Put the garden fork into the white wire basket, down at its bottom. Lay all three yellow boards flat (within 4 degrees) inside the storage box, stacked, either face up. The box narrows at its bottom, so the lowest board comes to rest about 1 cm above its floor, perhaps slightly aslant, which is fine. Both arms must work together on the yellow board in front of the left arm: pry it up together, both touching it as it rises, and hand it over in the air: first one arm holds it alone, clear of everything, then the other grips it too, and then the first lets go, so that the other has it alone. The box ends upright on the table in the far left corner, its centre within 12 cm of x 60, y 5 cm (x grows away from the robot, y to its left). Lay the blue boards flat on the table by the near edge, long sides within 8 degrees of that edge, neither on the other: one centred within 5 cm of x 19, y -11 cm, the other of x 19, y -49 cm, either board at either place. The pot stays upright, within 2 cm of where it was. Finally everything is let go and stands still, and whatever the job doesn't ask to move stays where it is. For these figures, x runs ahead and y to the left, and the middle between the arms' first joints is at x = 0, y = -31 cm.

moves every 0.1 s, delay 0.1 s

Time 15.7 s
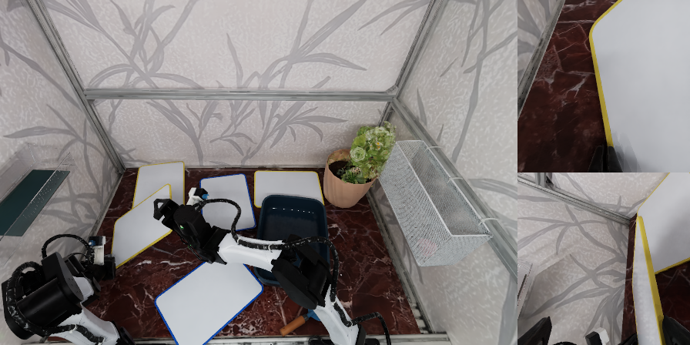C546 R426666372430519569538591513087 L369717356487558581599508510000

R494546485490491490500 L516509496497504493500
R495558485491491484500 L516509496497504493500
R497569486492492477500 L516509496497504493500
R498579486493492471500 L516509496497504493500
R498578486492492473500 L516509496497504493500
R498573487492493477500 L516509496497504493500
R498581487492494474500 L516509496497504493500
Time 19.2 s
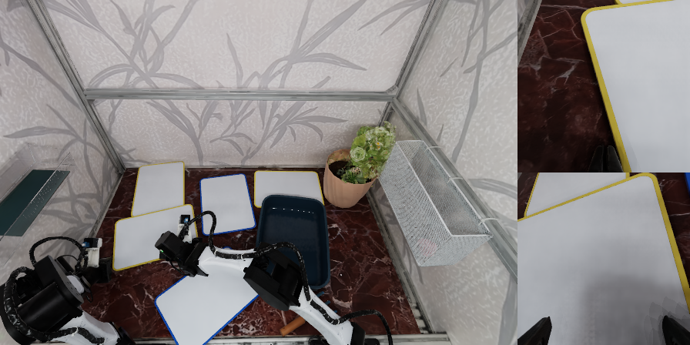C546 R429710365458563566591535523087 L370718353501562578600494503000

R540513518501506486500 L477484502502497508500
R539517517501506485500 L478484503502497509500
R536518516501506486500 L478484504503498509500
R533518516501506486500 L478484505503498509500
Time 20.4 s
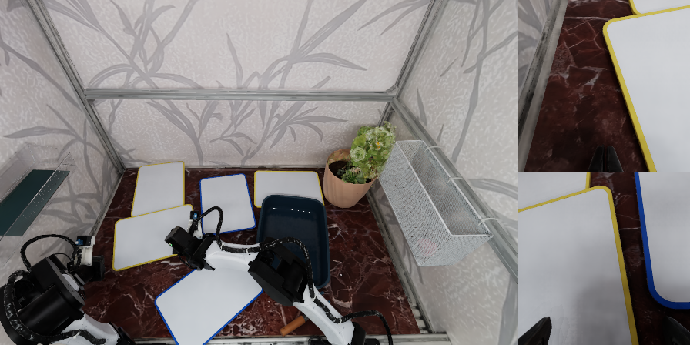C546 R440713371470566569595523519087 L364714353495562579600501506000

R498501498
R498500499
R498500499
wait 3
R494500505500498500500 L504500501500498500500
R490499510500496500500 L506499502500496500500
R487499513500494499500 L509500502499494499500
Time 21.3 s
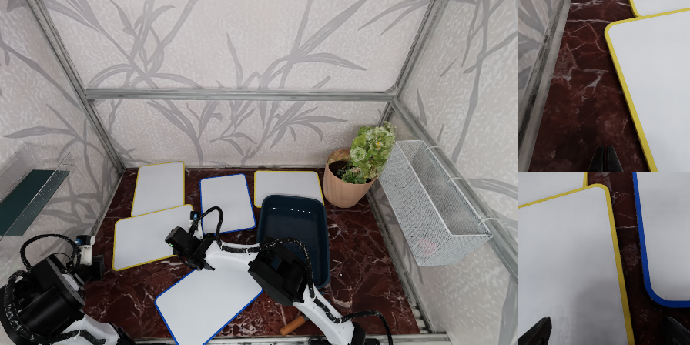C546 R439712371470566569595523520087 L364713354493561579600503507000

R486504512499493499500 L511503500498494498500
R491516511498494496500 L510506498498494497500
R497525507497495495500 L507507497498494497500
R497526505496496495500 L507507497498495497500
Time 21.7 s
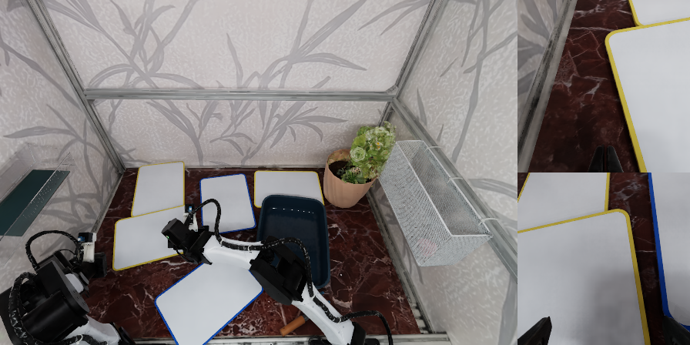C546 R435707374465563569594524525087 L366712355489561579599503511000

R496522505497495495500 L507506497498495498500
R493518507497495496500 L508505498498495498500
R493517509497495497500 L509505497498495498500
R495519507497496497500 L507506497498496498500
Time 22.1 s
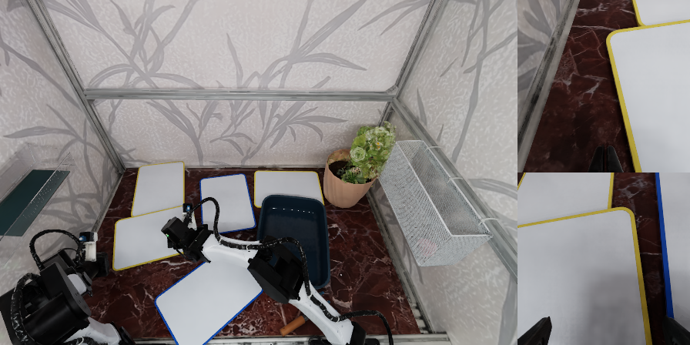C546 R433708376464564568593522528087 L367711355487561578599503515000

R498521504497497497500 L506507496499497498500
R500522501497498497500 L504507496499498498500
R499521501497498497500 L505507496499498498500
R499520501497498497500 L505507497
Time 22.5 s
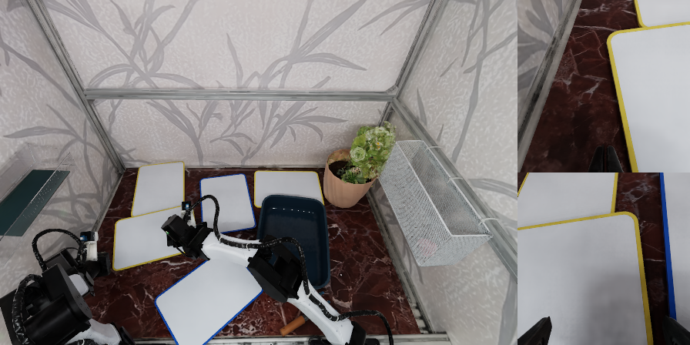C546 R433708377464564567593522529087 L367711355485561578599503516000

R499520501497499497500 L505507497
R500518500497499498500 L505506497
R501511501 L503504499
R500502501 L501502500
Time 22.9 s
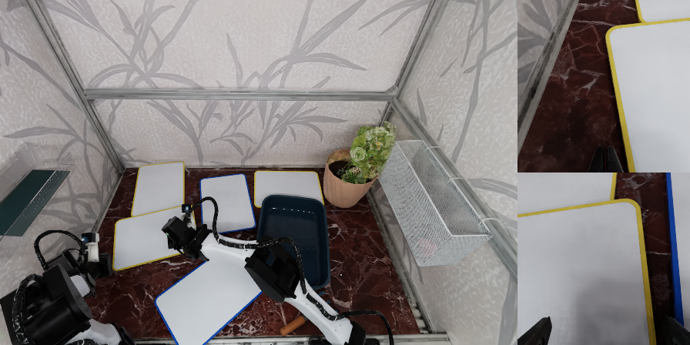C546 R433714376465567565593520530087 L368713354485562577598502518000

R500498501
R499497500
R499497500
R499497500
R499497500
R499497500
R499497500
R499498500
R499498500
R499498500
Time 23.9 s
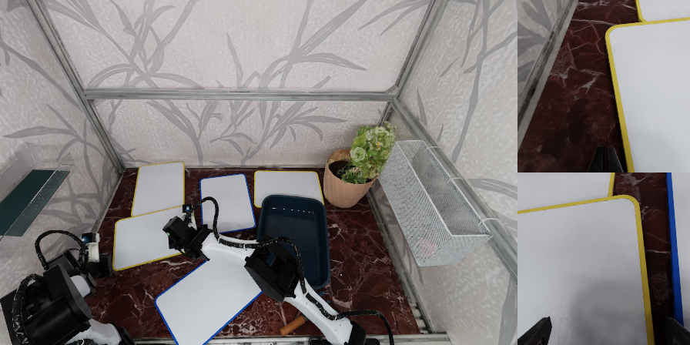C546 R433714377465567565593520530087 L368713354485562577598501518000

R499498500
R499498500
R499498500
R499498500
R499498500
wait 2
R500504500501500499500 L501506500
R500508501501501498500 L502511501500501500500
R501510501 L502511501
R502514502 L503510501
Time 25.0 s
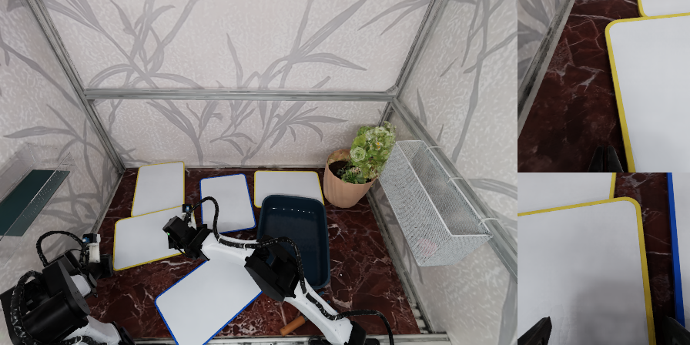C546 R433713377464567565593521530087 L368715354486563576598501518000

R502517502 L502507501
R503520502500501497500 L501508501
R503519501500501497500 L501506500
R504520501500501497500 L501507499
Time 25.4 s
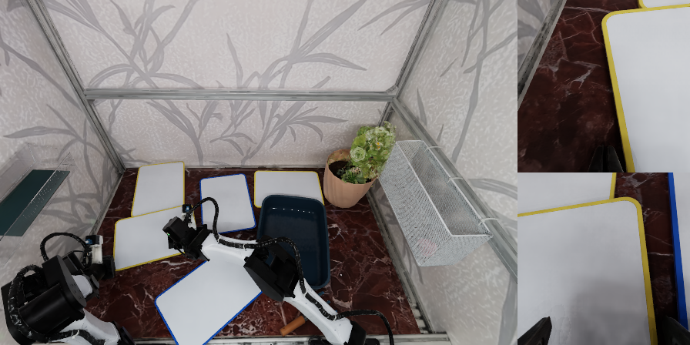C546 R433715377464566566593521530087 L368718355486562577599501517000

R503520501500501497500 L502510497
R504522501500501497500 L503512496
R505522500500501496500 L504512495498500498500
R506520500500501496500 L505512493497500497500
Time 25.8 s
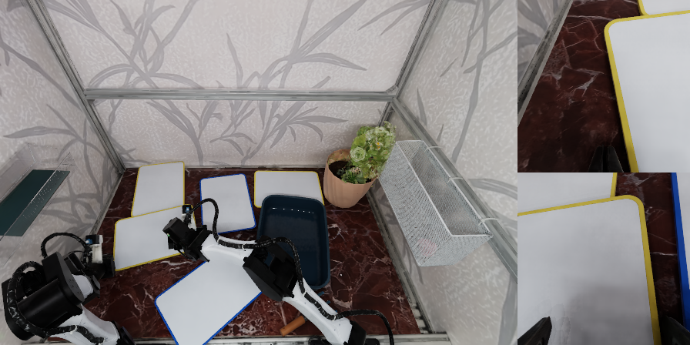C546 R432716378463566566593522530087 L367718357485559579599503516000

R506518499499501496500 L506512492496500497500
R506518499499501496500 L506512492495500497500
R506518499499501496500 L506512492495500496500
R506518499499501496500 L506512491495499496500
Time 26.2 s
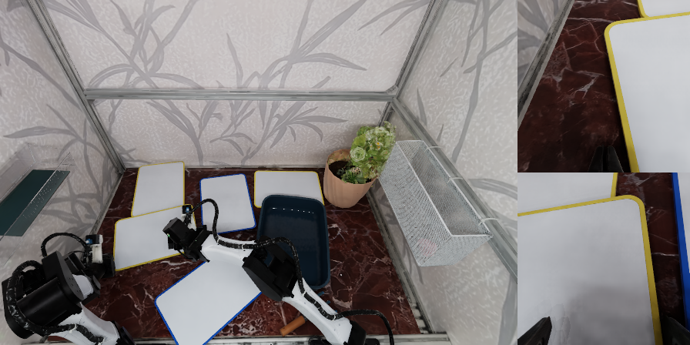C546 R432716378463565566593522530087 L367718357485559579599503516000

R506517499499501496500 L506512492495499496500
R506515498499500496500 L506512492496500496500
R505514497498500496500 L506511492496500497500
R505514496498500496500 L506511492496500497500
